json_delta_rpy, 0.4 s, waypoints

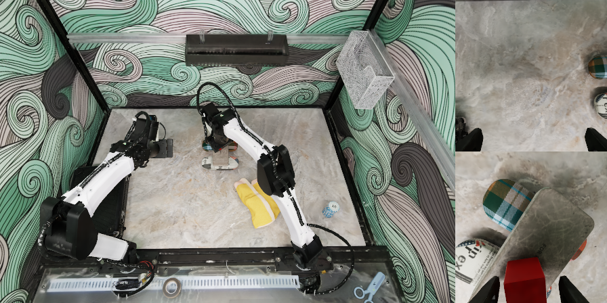R 444 -16 93, 31 3 -95, 54 -83 15, 55. L 376 219 178, 64 0 -77, -1 -100 0, 90. Camera -162 -30 933, 56 -1 -83, -2 -100 1

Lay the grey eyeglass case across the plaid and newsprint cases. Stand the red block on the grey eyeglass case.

{"right": {"position": {"x": -7.3, "y": -7.9, "z": 34.2}, "rotation": {"roll": 0.6, "pitch": -0.8, "yaw": -0.5}, "grip": 0.60}}
